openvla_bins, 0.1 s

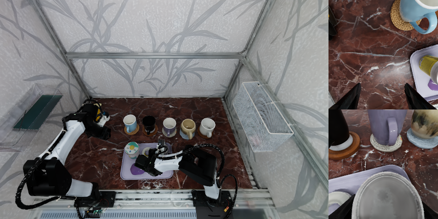R -14 261 884, 21 -22 95, 97 19 -17, 88. L -352 149 829, 6 44 90, 97 19 -16, 71. Camera 883, 0 -64 -77

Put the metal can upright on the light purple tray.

129 129 126 128 129 127 239 128 128 128 128 128 128 192
